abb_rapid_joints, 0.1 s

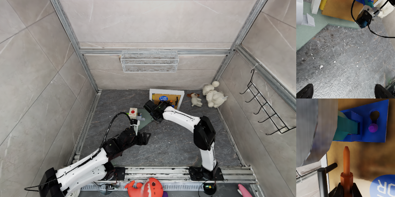R joints 48 117 98 -55 75 -105, 404 -100 227, 76 -60 -24, 62 78 2, 14. L joints -49 47 28 -15 -2 -40, 195 87 164, 56 -60 -57, -31 -79 53, 83. Camera -120 63 901, 64 0 -77, 0 -100 0
T_ROB_R: MoveAbsJ [48.3,117.1,97.9,-55.3,75.4,-104.9], vmax, fine, tool0;
T_ROB_R: g_MoveTo 14.0;
T_ROB_L: MoveAbsJ [-48.8,47.5,28.1,-15.5,-1.9,-40.5], vmax, fine, tool0;
T_ROB_L: g_MoveTo 83.0;

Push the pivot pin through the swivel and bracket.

T_ROB_R: MoveAbsJ [48.7,117.3,97.3,-55.0,75.4,-104.6], vmax, fine, tool0;
T_ROB_R: g_MoveTo 0.0;
T_ROB_L: g_MoveTo 83.5;
